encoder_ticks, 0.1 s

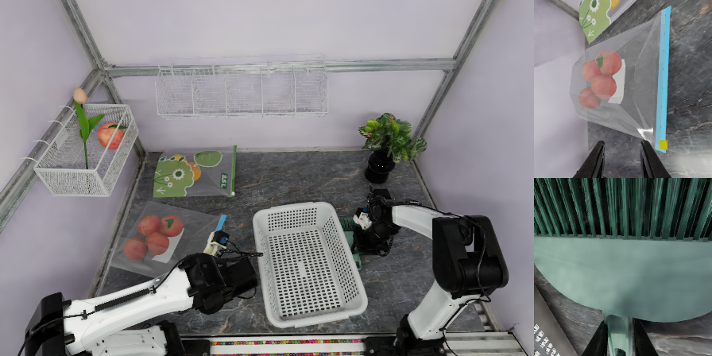R joints 4 100 55 -45 -17 5, 279 -237 18, -2 29 -96, -3 -96 -29, 25. L joints -63 64 47 -79 -52 -42, 179 241 168, 65 42 -63, -14 -76 -64, 29. Camera -125 53 875, 64 -1 -77, -2 -100 -1
2090,3186,2674,1537,1855,2099,25,1337,2771,2583,1150,1458,1574,29

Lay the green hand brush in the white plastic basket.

2097,3187,2672,1549,1856,2101,7,1337,2771,2583,1150,1458,1572,30
